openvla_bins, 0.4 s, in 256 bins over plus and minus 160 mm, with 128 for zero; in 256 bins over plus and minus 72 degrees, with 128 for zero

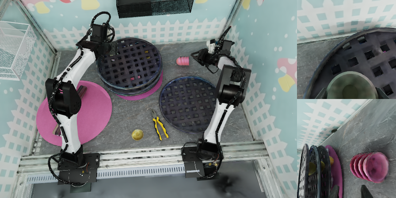R 268 -251 1012, -65 -31 70, 59 38 72, 29. L -206 -284 951, 11 -30 95, 99 11 -8, 57. Camera 899, -2 -46 -89

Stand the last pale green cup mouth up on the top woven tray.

131 126 131 127 128 129 79 128 128 128 128 128 128 129
